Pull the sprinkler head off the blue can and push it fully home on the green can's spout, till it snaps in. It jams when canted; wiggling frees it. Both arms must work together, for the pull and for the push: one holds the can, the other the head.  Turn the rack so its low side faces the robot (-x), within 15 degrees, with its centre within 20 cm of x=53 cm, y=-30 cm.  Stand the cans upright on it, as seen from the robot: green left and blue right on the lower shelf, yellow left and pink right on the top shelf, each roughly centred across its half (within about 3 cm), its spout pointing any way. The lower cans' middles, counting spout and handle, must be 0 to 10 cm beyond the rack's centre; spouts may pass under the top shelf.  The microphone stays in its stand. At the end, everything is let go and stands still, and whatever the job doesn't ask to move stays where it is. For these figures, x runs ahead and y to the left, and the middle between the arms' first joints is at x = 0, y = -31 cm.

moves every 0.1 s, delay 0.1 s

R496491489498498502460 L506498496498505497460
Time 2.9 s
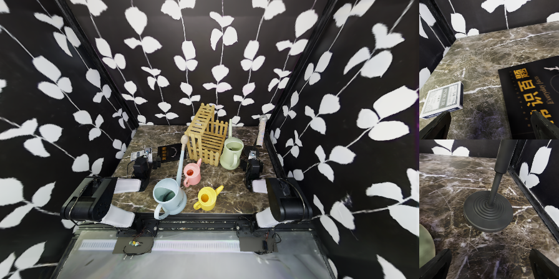C550 R575685360532544584595483473092 L404681365480538590597523511092

R492482477496496503460 L512495492496509494460
R493483478497497503469 L512494493497509494475
R490485474494496504488 L514491491496511492495
R486495470489495504494 L516496488493512491500
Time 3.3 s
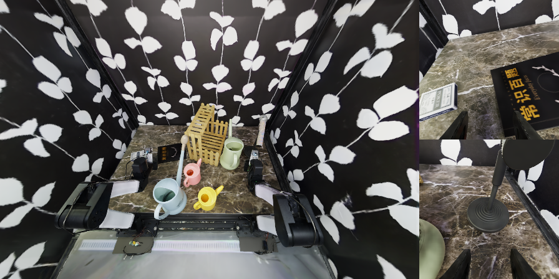C550 R574676356529542586596486475045 L407679363488540591598520504050

R484497468487495504500 L516496487492512490500
R479492467489495505500 L519493487493514489500
R477493468487495505500 L520493487492515489500
R477491470488496504500 L519491489493515489500
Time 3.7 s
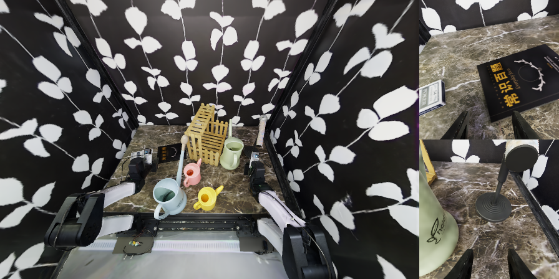C550 R569671348522548585598488481042 L412678359503547588599512491049

R478485471489497504500 L521487491494515489500
R479484470489498504500 L521487490494515489500
R480484469489499503500 L521487489494516489500
R479482470489499503500 L522486488494516488500
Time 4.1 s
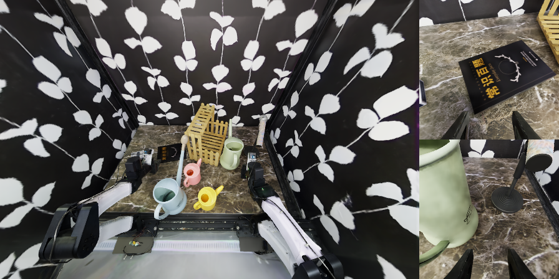C550 R559664340513554583599492490042 L417677356520553583597500477049

R478483471489500503500 L523484487494517488500
R482485474490501502500 L522484488495517489500
R481483481490501502500 L522483487495518489500
R479480488490501503500 L524483485495519489500
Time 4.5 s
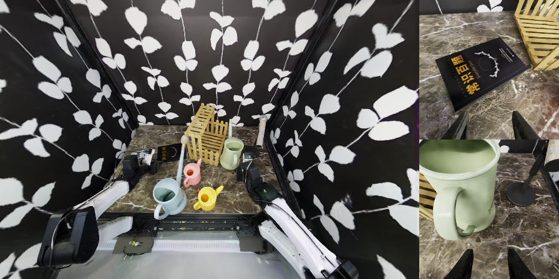C550 R549657333505561579600496497042 L423675352537555575592487464049

R482481493492502502500 L522483487496517490500
R484487507492501502500 L524482485495518489500
R487492519491501502500 L525481483494520487500
R491493517494500502500 L519484486495516489500
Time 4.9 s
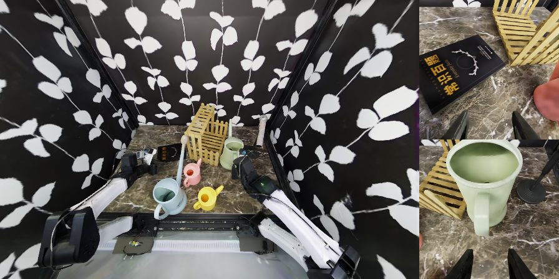C550 R541652333501568574600499500042 L429672348553555564584475451049

R495493510497500502500 L521486484494517488500
R499496500 L524487481492519487500
R501493499 L528484479492522485500
R502492499 L529481478492523484500
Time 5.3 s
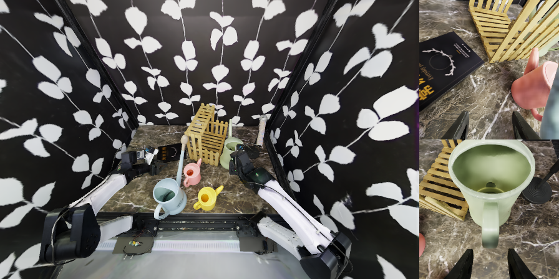C550 R539652337500572570600500500042 L435669344568553551572463441049

R502492500 L529481476492523484500
R502493500 L527482477492521485500
R501495500 L524483479493519486500
L518486483496514489500
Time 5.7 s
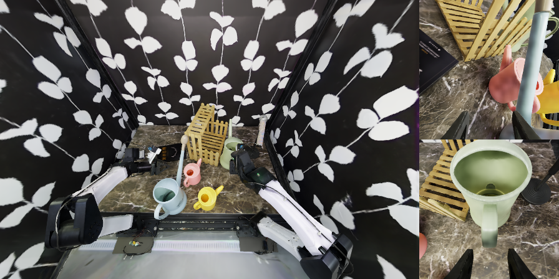C550 R539651337500571570600501500042 L443666340583546530553449433049

L515486485496511490500
L513486487497510491500
L513486489497510491500
L512486490497509491500
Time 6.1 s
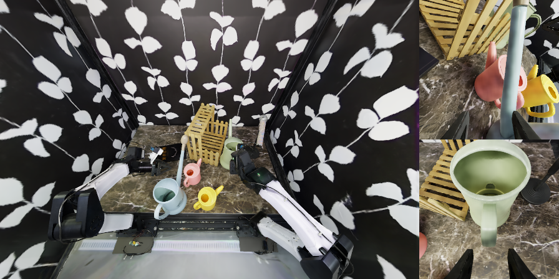C550 R539651337500571570600500500042 L446665337588543522545444431049

L512487490497509491500
L512486490497509491500
L510486492498508492500
L508487493499505493500
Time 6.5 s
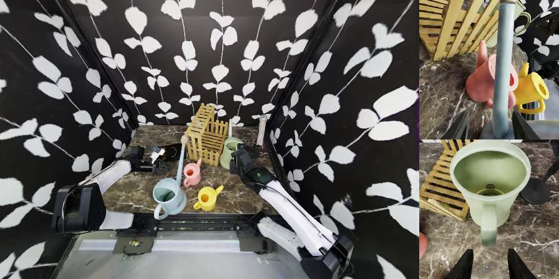C550 R539650337500571570600501500042 L448664335591539515538440429049

L505488494499504494500
L504489496499503495500
L504490496499502496500
L504490498499502496500
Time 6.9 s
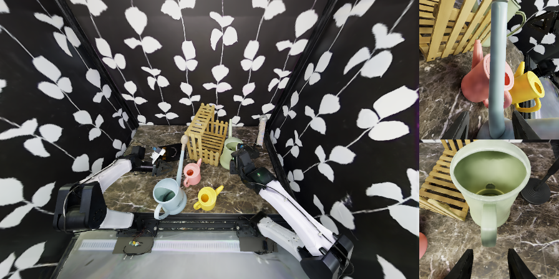C550 R539650337500571570600501499042 L449663334592538512534439429049

L503492498500501496500
L502493499500501497500
L501497499
hold
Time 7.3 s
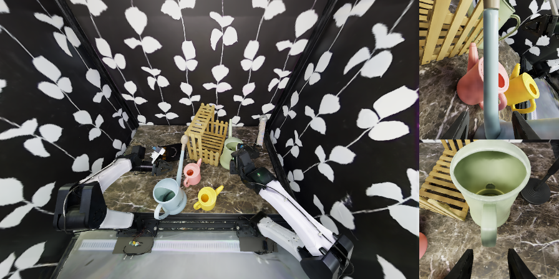C550 R539650337500571570600501499042 L450661334593535511532437429049

hold
hold
hold
R500507508 L508503502
R499514515500501499500 L516506504
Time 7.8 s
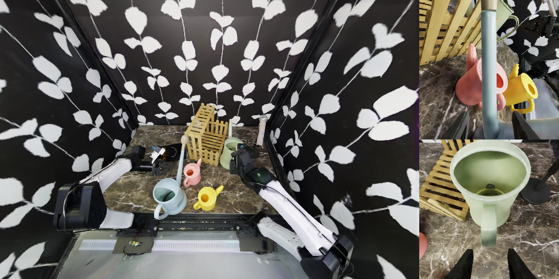C550 R539650337500571570600501499042 L450661334593534511531437429049

R499514514 L515507504
R499518515 L515509503
R500519513 L513509505500497502500
R500521514 L514509505500497502500
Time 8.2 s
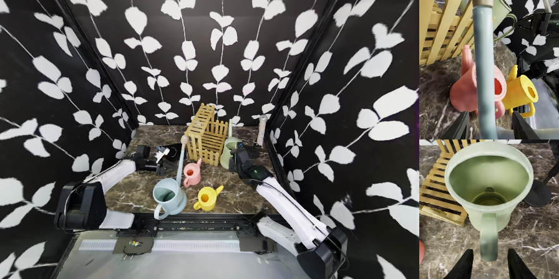C550 R540652341502570571600501497042 L456662334594533508528436428049

R498519510499497499500 L510507505501497502500
R497514506499497500500 L507506506501496503500
R497510502499497500500 L506507506501496503500
R497509500499497500500 L507507505501496503500
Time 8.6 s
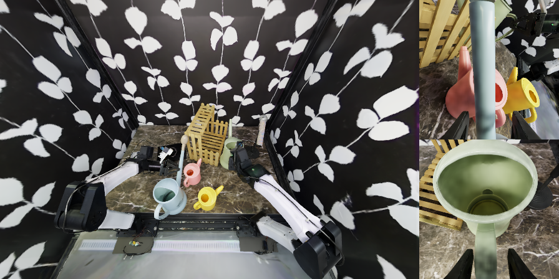C550 R540655344503570571600500496042 L460663334594532507527435429049

R498510499498497499500 L506508504501496503500
R498511499498497499500 L505508505501496503500
R498510498498498499500 L505508505502496503500
R499507499 L503507505502496503500
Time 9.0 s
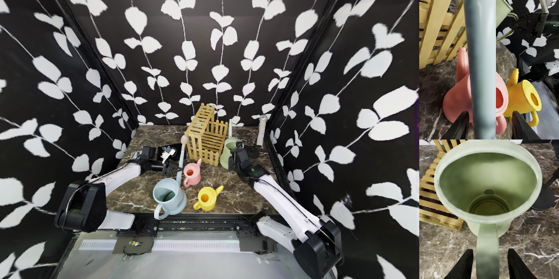C550 R540657344501570571600500498042 L463664335594532507527436428049

R499503500 L501508504501496503500
L499507504501496503500
L498507503501496503500
L498507502501496503500
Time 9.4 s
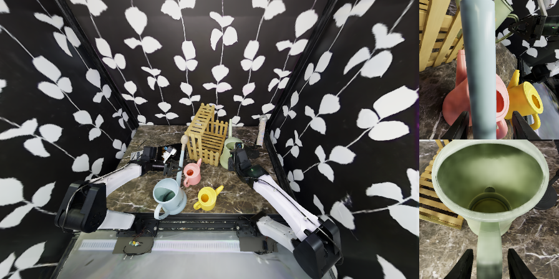C550 R539658344501571571600500499042 L464664335594532507527436428049

L498507502500496503500
L498505502501497503500
L499500503
L499499502
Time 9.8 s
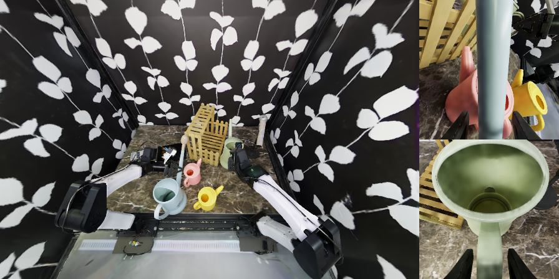C550 R539658344501571571600500499042 L464666335593535510531436430049

hold
hold
hold
hold
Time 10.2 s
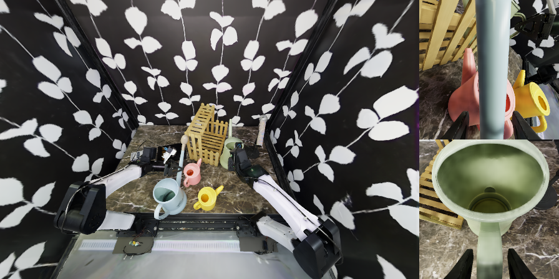C550 R539658344501571571600500499042 L463666336593535511532437429049

R501500499500500500460 L500500499499501499460
R501500500500500500460 L500500499500501499460
R500494503502500501480 L498494498500500499471
R499488506505501502483 L496487497500499500477
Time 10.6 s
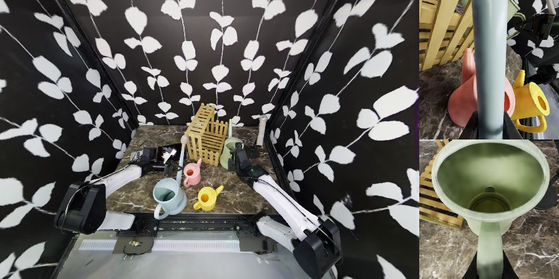C550 R539658344501571571600500499018 L463666336593535511532437429024

R500482504505502502483 L489484494500496500477
R501475501505503502483 L483483492499493499477
R503471491505506502490 L472486496499489499490
R506467482505510502490 L466490500496485499490
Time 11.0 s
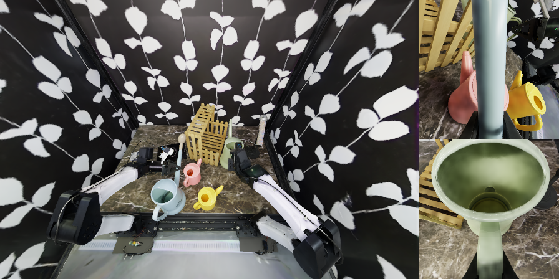C550 R539657344502571570600500498018 L460661334592535516535440428024

R508468471505514502490 L464494508495484499490
R511470464506518502490 L464495513495484498490
R513476466506519502490 L469497514495487498490
R517487465505521501490 L471498517495487498490
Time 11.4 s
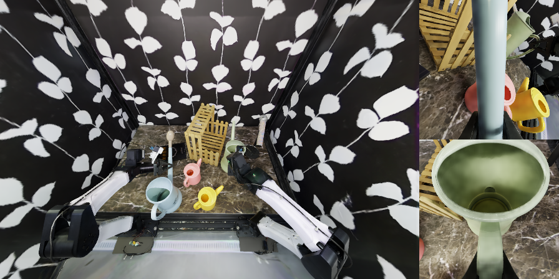C550 R539653334506572569600500491018 L449659337588535531547440434024

R520495465505523501490 L471497519496487498490
R521498466505522500490 L472496521497487498490
R520500478505518500490 L469496528498485498490
R520502490506514499490 L467495533498484498490
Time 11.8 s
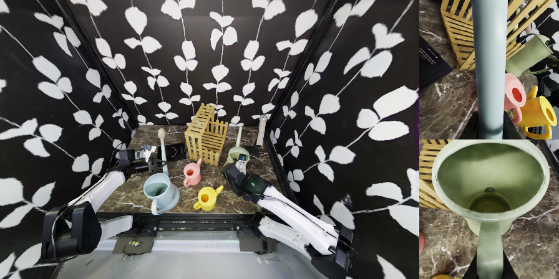C550 R539655323514573567598501478018 L440660342583536542555439443024

R517499498506510498490 L472495530499486498490
R513496501506507498490 L471494534500485498490
R510495502506505498490 L472493535501484498490
R509496502505504498490 L475494532502486499490
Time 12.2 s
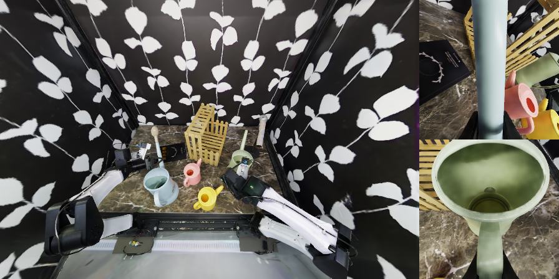C550 R542657321519572567596501471018 L432661349577536553562437453024

R508497500504503498490 L476496530502487499490
R507498499502503498490 L479497527502488499490
R506499498501502498490 L479500525502489499490
R506500497 L481500522502490499490
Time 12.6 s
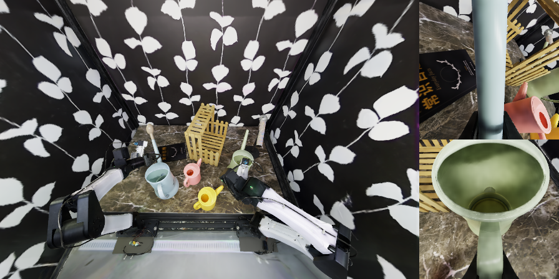C550 R543657321520571567595501470018 L426662355570537561567437461024

R506500497500502498490 L484500519502491499490
R506501497 L487500515501493499490
R506500497 L490503511501495499490
R506500497 L492506508500497499490
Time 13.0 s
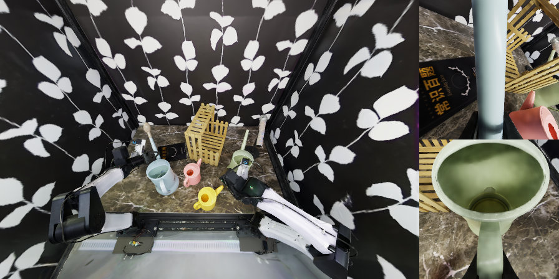C550 R543657321520571567595501470018 L423663360565536567570438465024

R506500497 L494508506500497498490
R506500497 L494508505
R506501497 L495508505
R505500497 L495504506
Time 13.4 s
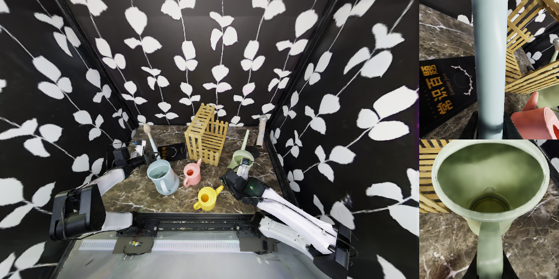C550 R543657321520571568595502469018 L423665360565536567570438466024

R504500498 L494501506
R503500498 L495500505
R502499499 L495500505
L495500505
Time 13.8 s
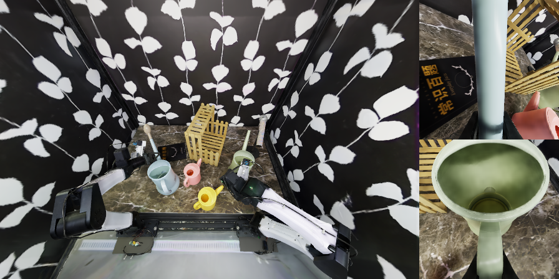C550 R544658320522571567595500468018 L423666360565536567570438465024

L495500505
L496500504
L497499503
L499499502
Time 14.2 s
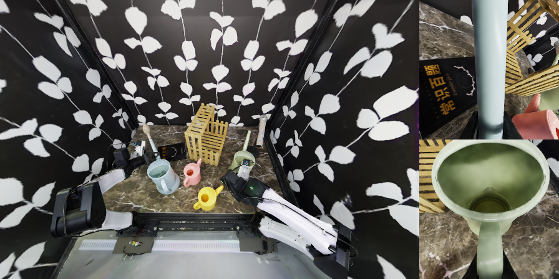C550 R544658320523571567595500468018 L422666361564535568570436468024

L499498501
L500498501
L500498501
L500498501
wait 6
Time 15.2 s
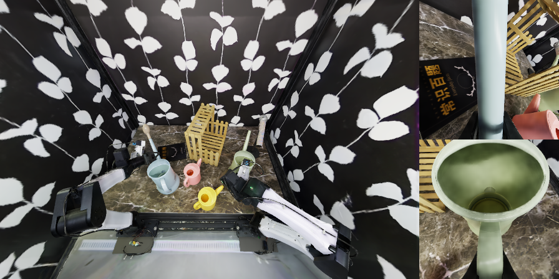C550 R544658320523571567595500468018 L421666361564535568570436467024

hold
hold
hold
hold
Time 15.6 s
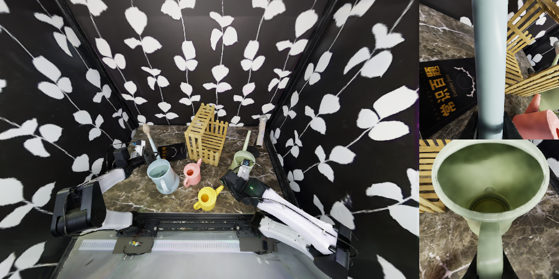C550 R544658320523571567595500468018 L421666361564535568570437466024

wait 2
R500500500500500500533 L500500500499500500525
R500500500500500500533 L500501500499500500525
R497489491499500501525 L494498493499500499521
R494479481 L489499485
